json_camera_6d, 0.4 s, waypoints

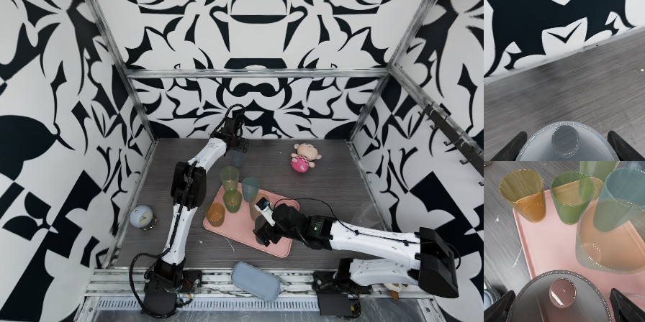R 82 229 787, -52 10 85, 66 -59 48, 89. L -16 -88 1059, 25 -3 97, 93 29 -23, 81. Camera 896, 0 -63 -78
{"right": {"position": [0.082, 0.229, 0.787], "rotation": [-0.543, -0.804, -0.242, 0.656, -0.586, 0.477], "gripper": 0.089}, "left": {"position": [-0.016, -0.088, 1.059], "rotation": [0.272, -0.957, -0.097, 0.930, 0.287, -0.230], "gripper": 0.081}}

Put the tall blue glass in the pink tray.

{"right": {"position": [0.099, 0.198, 0.748], "rotation": [-0.529, -0.811, -0.249, 0.660, -0.578, 0.480], "gripper": 0.090}, "left": {"position": [-0.030, -0.124, 0.957], "rotation": [0.319, -0.936, -0.147, 0.897, 0.349, -0.272], "gripper": 0.074}}
